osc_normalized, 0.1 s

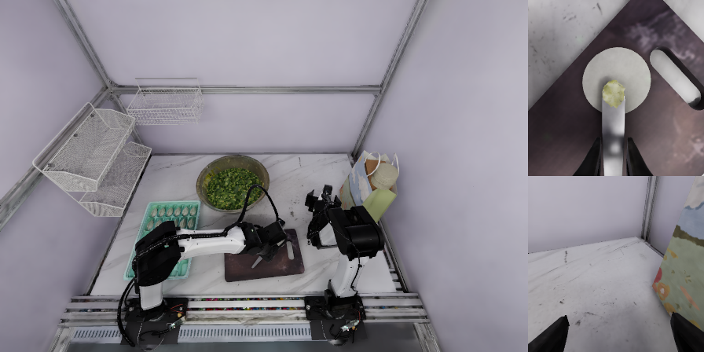R 412 -328 83, 92 -33 -19, -33 -94 2, 93. L 195 -79 41, 29 -22 -93, -65 -76 -2, 19. Camera -131 -60 876, 64 -1 -77, -1 -100 0

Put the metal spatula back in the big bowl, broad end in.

[0.000, 0.000, 0.000, 0.000, 0.000, 0.000, -1.00, 0.003, 0.003, 0.001, 0.000, 0.000, 0.000, 0.68]
